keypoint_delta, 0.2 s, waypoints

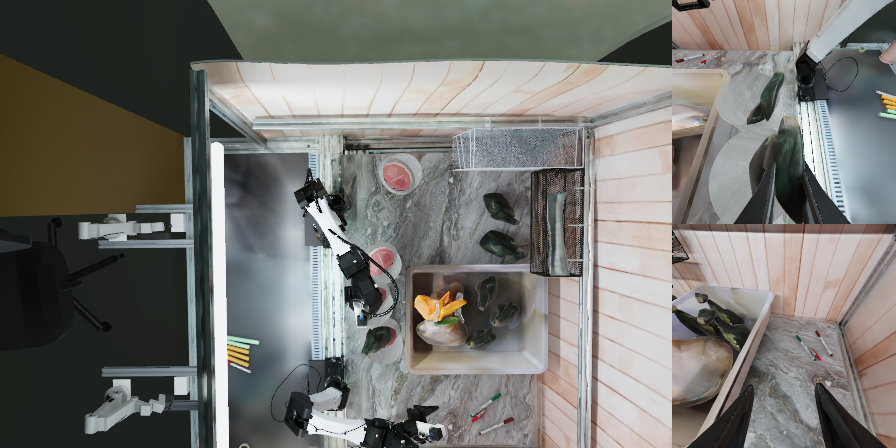R 306 1760 -690, 88 44 17, 19 1 -98, 60. L 55 1765 -341, 2 64 -77, -100 -1 -3, 23. Camera 2020, -1 100 -3, 100 1 0

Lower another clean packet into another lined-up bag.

R500500500501500496499500505 L502517501532502502486500502
